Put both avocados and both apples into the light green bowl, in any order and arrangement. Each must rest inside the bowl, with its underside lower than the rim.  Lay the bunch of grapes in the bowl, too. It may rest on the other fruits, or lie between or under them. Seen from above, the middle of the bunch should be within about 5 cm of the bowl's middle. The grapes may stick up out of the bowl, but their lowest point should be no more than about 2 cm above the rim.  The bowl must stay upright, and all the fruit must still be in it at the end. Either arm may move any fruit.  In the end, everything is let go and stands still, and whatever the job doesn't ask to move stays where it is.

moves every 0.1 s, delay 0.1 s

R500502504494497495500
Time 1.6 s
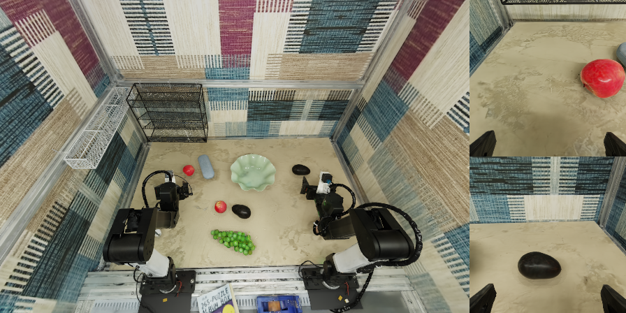C551 R589689374506513599600503493093 L426702374476543587597510522093

R500504509488493491500
R499504513484490487500
R498506516481488485500
R496516513477485484495
R495522510475484484495
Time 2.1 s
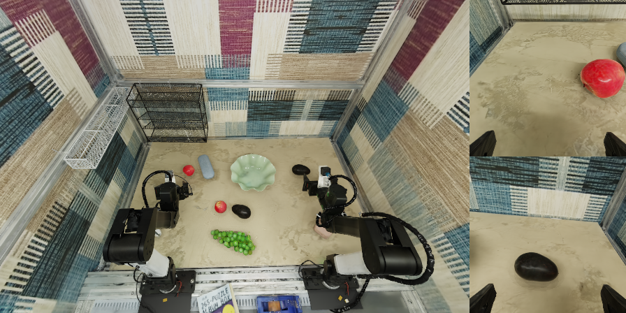C551 R590688379500526597599489503091 L426702374476543587597510522093

R495522508475483484500
R494519507477482484500
R495517507478480485500
R496519507478480486500
R495521505477479487500
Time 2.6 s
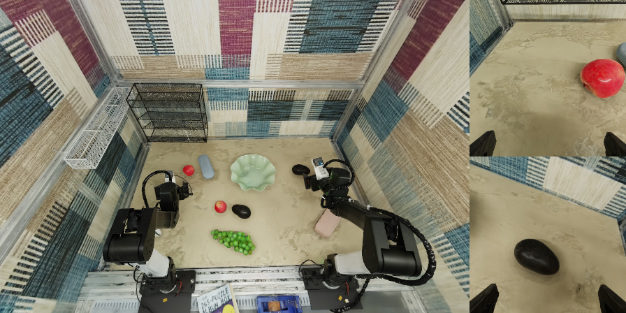C551 R590691385489549586593474526088 L426702374476543587597510522093

R494520504477478487500
R494518503478477488500
R495517502479477489500
R495518500479476490500
R495518498479476490500
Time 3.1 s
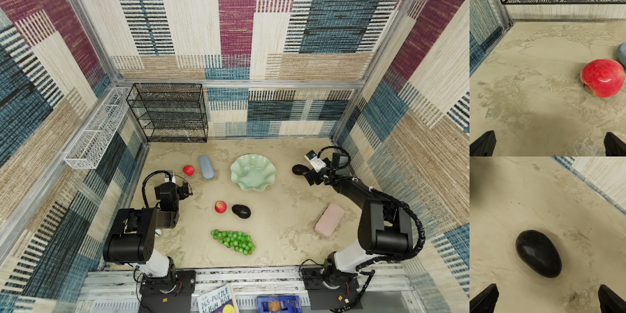C551 R589695391480569570579469553088 L426702374476543587597510522093

R495517498479475492500
R495516496480475493500
R495515495480474494500
R494515493479474495500
R494514491480474496500
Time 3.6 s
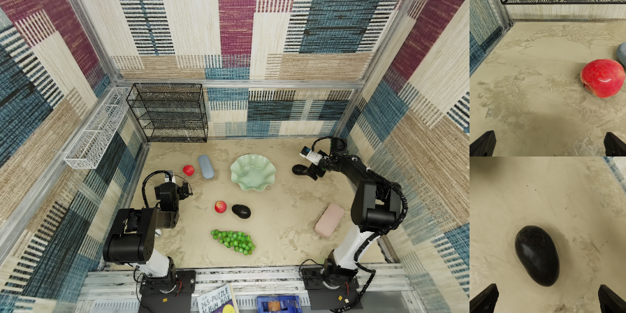C551 R590698398473582549556472578088 L426702374476543587597510522093

R493513488481477498500
R493513484482480500500
R493511484482481501500
R493510485483481501500
R494509486483481502500
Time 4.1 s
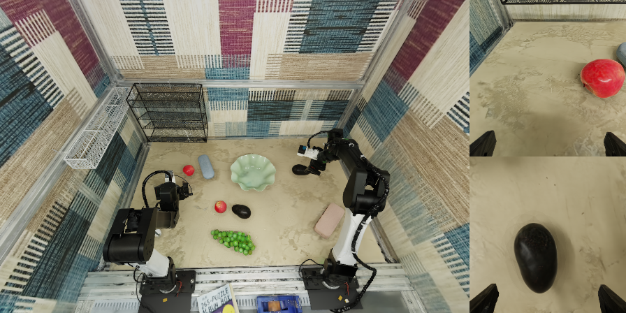C551 R590700402468589532535480592088 L426702374476543587597510522093

R493508482485486502500
R493507478487491503500
R492506476488495504500
R493504480490496504500
R494503484492497504500
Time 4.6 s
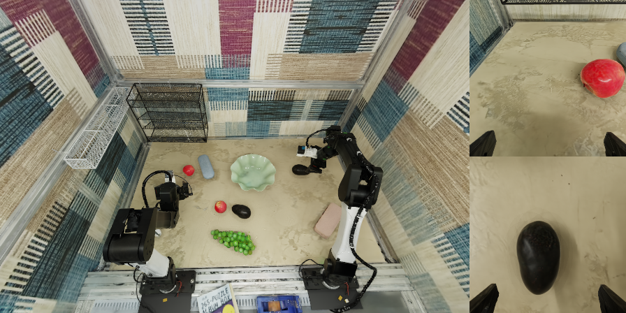C551 R590701401467592522525486596088 L426702374476543587597510522093

R494503486493498504500
R495504487493499503500
R496503490494499502500
R498502493496500501500
R499500496
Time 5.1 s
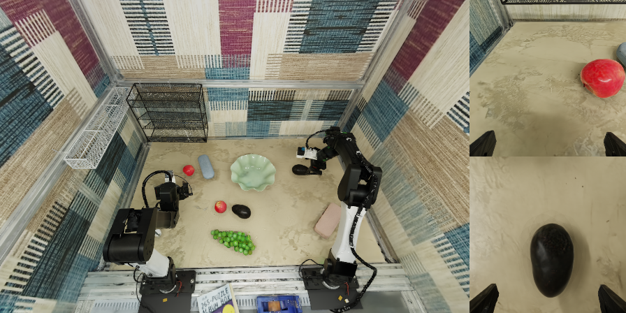C551 R588702398464592516523492597088 L426702374476543587597510522093

hold
hold
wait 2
R495513505
R491527509
R493526509
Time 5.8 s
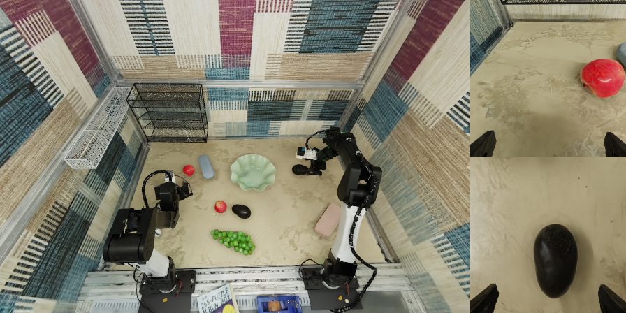C551 R588703398464592516524492597088 L426702374476543587597510522093

R489536510
R486540513
R488532511
R491525508
R494517506
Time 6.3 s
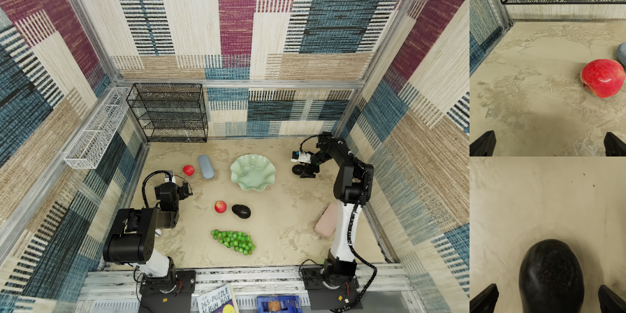C551 R584714401463592515523494597088 L426702374476543587597510522093

R497511505
R497510503
R497510500
R497510499
R497510499
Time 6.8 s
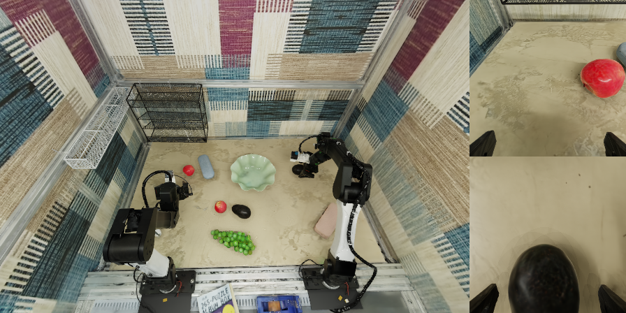C551 R584715402463592517524492597088 L426702374476543587597510522093

R498508499
R499505500500500500460
R501502500500500499460
R502500501500500499476
R502500500500500499490
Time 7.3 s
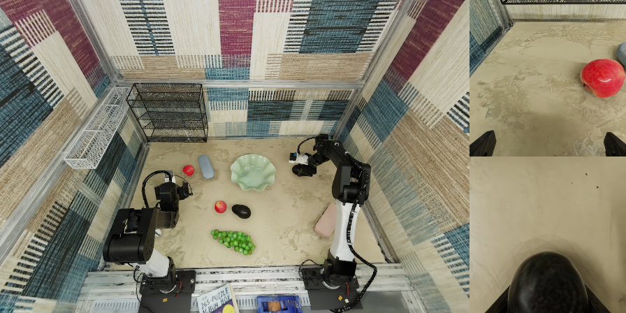C551 R583717402463592516524493597054 L426702374476543587597510522093

R502500500500500500491
R501500500500500500491
hold
R501487500
R500474499
R495463497499506499490
R491455495498511498490
R484452490497517498490
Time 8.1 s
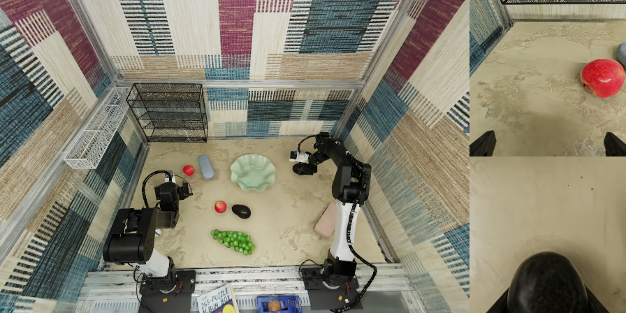C551 R583714401465592514528496596054 L426702374476543587597510522093

R478445488498521498490
R475444487500523498490
R474451483499525498490
R484468487498519499490
R494480493499513499490
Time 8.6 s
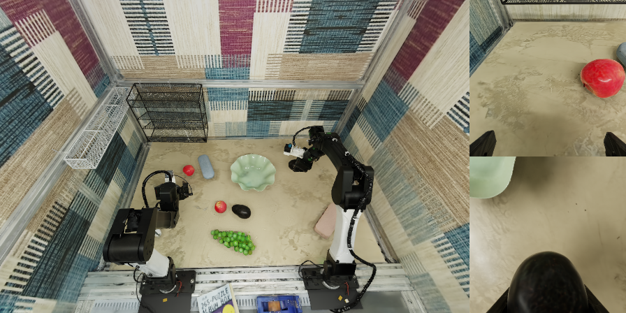C551 R572700396471594518548498588054 L426702374476543587597510522093

R502487498501508500490
R504488498501505500490
R503487499502503500490
R503486500503502500490
R502486500503501500490
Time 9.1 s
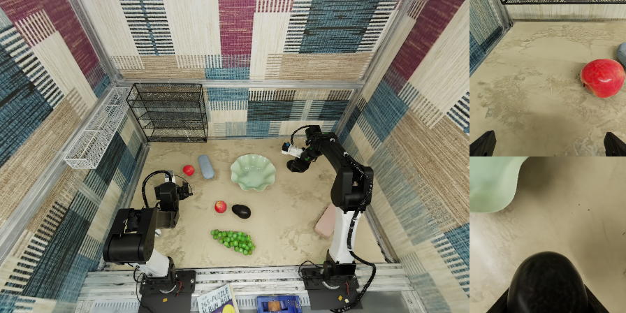C551 R572700396473595517554500584054 L426702374476543587597510522093

R502487500503501500490
R502492500
R502498500
R501502500
R500503499
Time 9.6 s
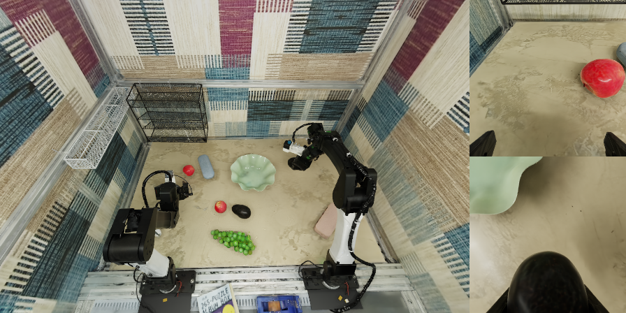C551 R572696396473594521555497584053 L426702374476543587597510522093

R500503499
R500503499
R499502500
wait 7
R486499501502498499490
R473496501503497498490
R461493501504496498490
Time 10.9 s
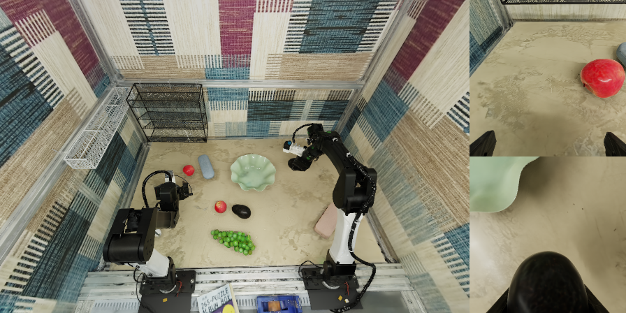C551 R571697395474595519554498584053 L426702374476543587597510522093

R453489502506496498490
R454487503507497498490
R458485505508498497490
R459485506508498497490
R459484508509498497490
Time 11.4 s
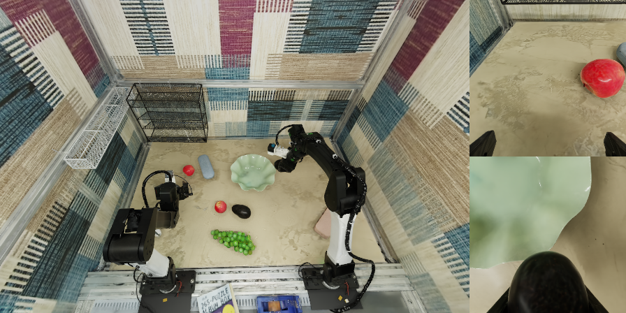C551 R552697393476595520548494588053 L426702374476543587597510522093

R457484511510498498490
R456487513510498498490
R456496514509498498490
R457505514508498497490
R460516515507499496490
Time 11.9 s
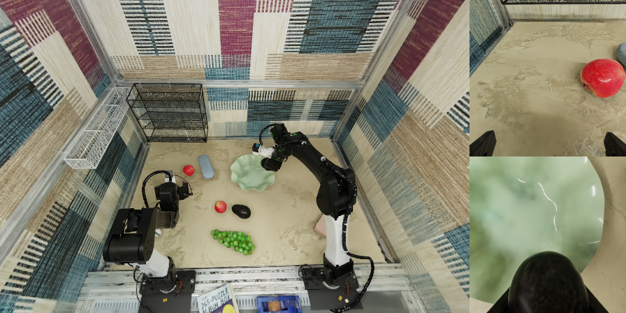C551 R535694394478594527542484589053 L426702374476543587597510522093

R462521515507499496490
R469524517508499497490
R476522518508499498490
R483520519508499499490
R489515515506499500490
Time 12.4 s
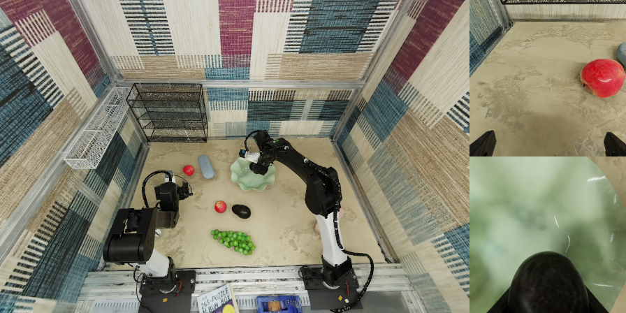C551 R525702396482593531539478589053 L426702374476543587597510522093

R492517511504499500490
R492518508
R492519508
R492520507
R492519506
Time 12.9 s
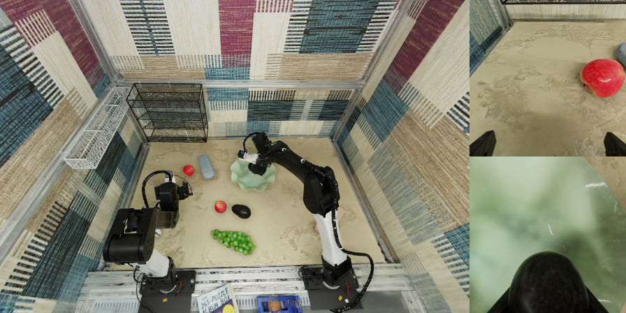C551 R524707399482593533539476589053 L426702374476543587597510522093

R493517505
R493516506
R492516505
R493514505501499499514
R494512504501499499511
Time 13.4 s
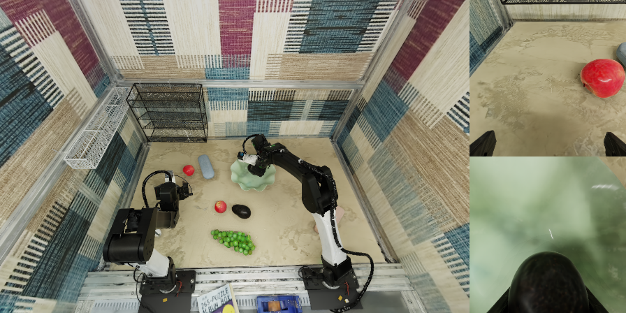C551 R524710399482593533539476589056 L426702374476543587597510522093

R494509503501499499507
R493507503
R493507503
R493506503
R494505503
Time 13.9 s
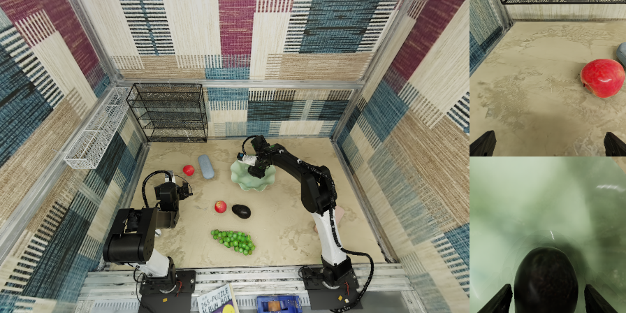C551 R523712399483593533539476589063 L426702374476543587597510522093

R496503503
R498498504
R499495504
R499495503
R499496502
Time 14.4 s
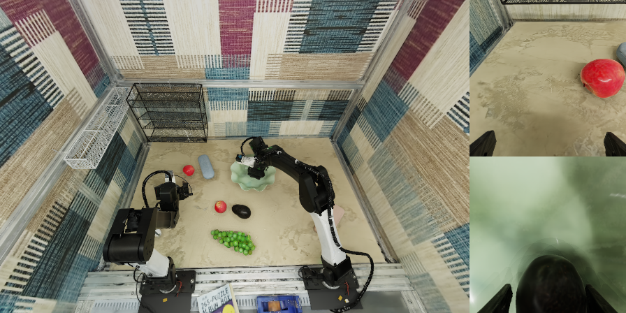C551 R522713400483593533538475589063 L426702374476543587597510522093

R500497501
R500498501
R500498501
R500498500
hold
hold
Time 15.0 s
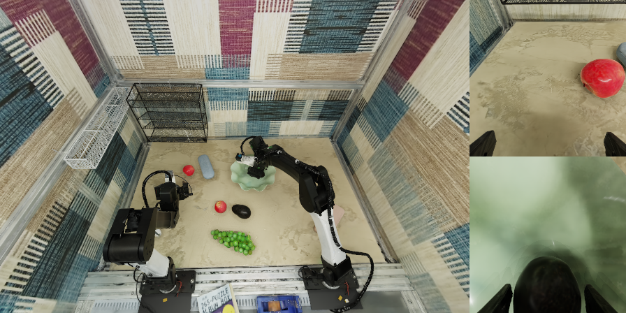C551 R522713400483593534538475589063 L426702374476543587597510522093

hold
R502486496
R503472493
R502461484499500501500
R501452476498500502500
R498452465497501503500
R495457458496501503500
R494471451494501503507
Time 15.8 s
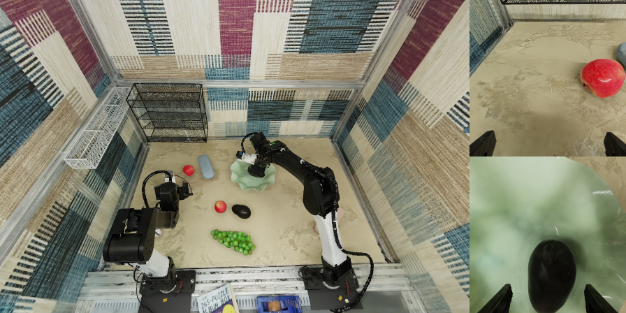C551 R521699394482592533539476589063 L426702374476543587597510522093

R495486445491501502507
R495495444490502501511
R495497446491503502507
R494496447492503503510
R494495448492503503507
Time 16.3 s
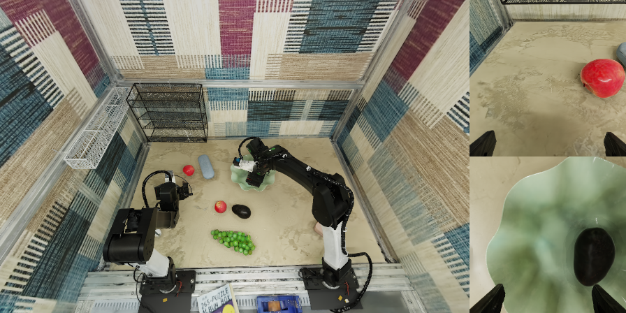C551 R518697375481595525539483591080 L426702374476543587597510522093

R493495450493503504500
R492496450493503503500
R493499449493503503500
R492498451493503503500
R496498465494503503500
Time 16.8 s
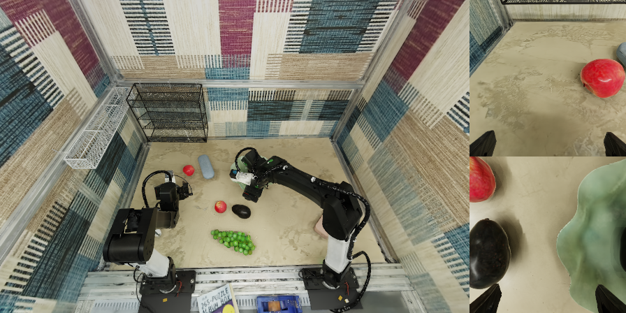C551 R514696356480596519539490591083 L426702374476543587597510522093

R497499469495504503500
R499501471495504502500
R499503468495503501500
R498500474496502502500
R498503481496502502500
